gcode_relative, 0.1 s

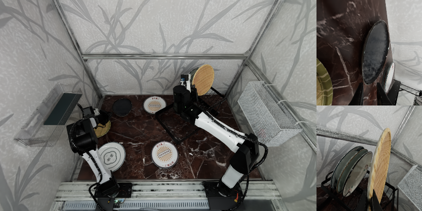R 435 -138 394, 85 -52 -5, -48 -81 35, 5. L 488 418 65, 75 -37 -55, 45 -32 83, 19. Camera -115 58 897, 64 0 -77, -1 -100 0

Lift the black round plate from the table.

T1 G91 G1 X12.6 Y-6.4 Z-6.1 A4.1 B-2.7 C0.0 S0.0
T2 G91 G1 X-8.4 Y-11.2 Z-0.8 A-1.8 B0.7 C6.3 S18.4
